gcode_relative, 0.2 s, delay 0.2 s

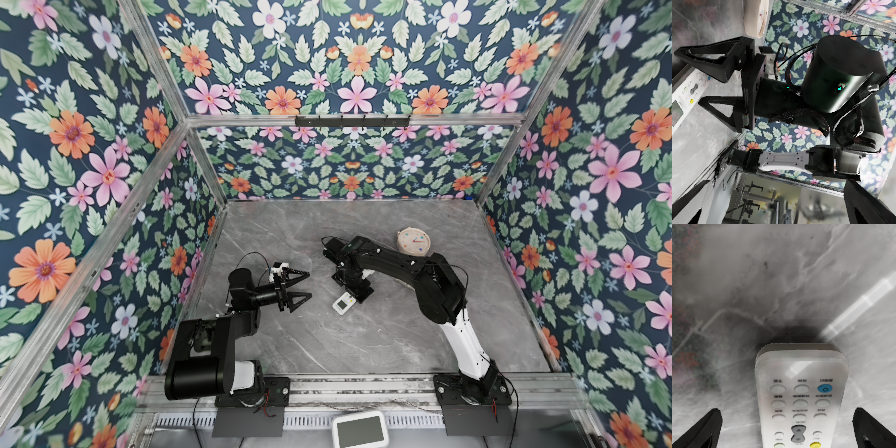R 289 18 29, -3 -1 -100, -72 -69 3, 89. L 248 160 161, 26 -96 -6, 26 1 97, 88. Camera -127 73 901, 64 0 -77, -1 -100 0

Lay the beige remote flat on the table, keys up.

T1 G91 G1 X0.6 Y0.8 Z18.2 A0.0 B0.0 C0.0 S90.1
T2 G91 G1 X0.0 Y0.0 Z0.0 A0.0 B0.0 C0.0 S88.2
